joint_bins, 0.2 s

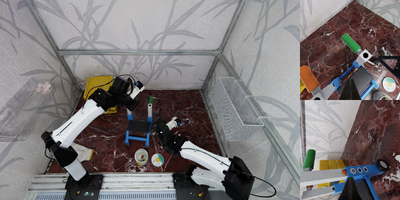R joints 49 64 37 -4 37 91, 295 -126 201, 90 12 -41, -35 -35 -87, 0. L joints -39 99 111 -57 7 4, 342 -2 321, 45 -53 -72, -74 -67 3, 0. Camera -119 -61 903, 63 -1 -77, -1 -100 1

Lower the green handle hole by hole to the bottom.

120 136 119 155 119 141 0 122 142 145 122 128 131 0
